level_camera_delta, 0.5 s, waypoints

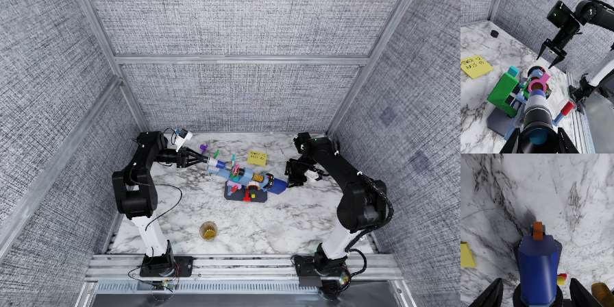R 260 741 451, -25 97 1, -9 -1 -100, 62. L -126 626 485, 97 21 6, 17 -55 -82, 34. Camera 878, 0 78 63, 100 0 0

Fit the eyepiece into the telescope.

R500500499501500499500 L499501501517506500497
